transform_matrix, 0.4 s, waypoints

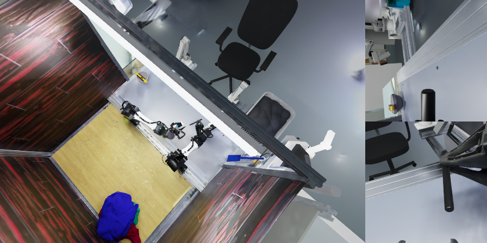R -251 137 157, -90 25 -36, 29 95 -8, 37. L -369 211 142, -62 -67 -40, 16 39 -91, 10. Camera -51 335 1369, -18 -18 -97, -69 73 -1
right matrix: -0.320 0.295 -0.900 -0.251 0.178 0.952 0.249 0.137 0.930 -0.081 -0.358 0.157; gripper: 0.037
left matrix: -0.765 0.161 -0.623 -0.369 0.629 0.392 -0.671 0.211 0.136 -0.906 -0.401 0.142; gripper: 0.010

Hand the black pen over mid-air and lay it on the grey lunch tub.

right matrix: -0.327 0.338 -0.882 -0.249 0.134 0.941 0.311 0.156 0.936 -0.016 -0.353 0.164; gripper: 0.036
left matrix: -0.765 0.159 -0.624 -0.369 0.629 0.392 -0.671 0.211 0.138 -0.906 -0.400 0.142; gripper: 0.000
